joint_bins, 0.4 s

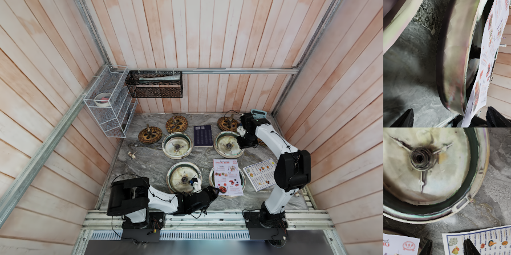R joints 11 102 86 -65 3 0, 357 -245 125, 15 -1 -99, 18 -98 4, 30. L joints -81 90 27 26 -19 -102, 112 -55 51, 44 -70 -56, 27 -49 83, 71. Camera -138 49 907, 64 1 -77, 0 -100 -2

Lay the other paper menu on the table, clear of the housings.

128 128 128 128 129 129 86 128 128 128 127 129 127 199
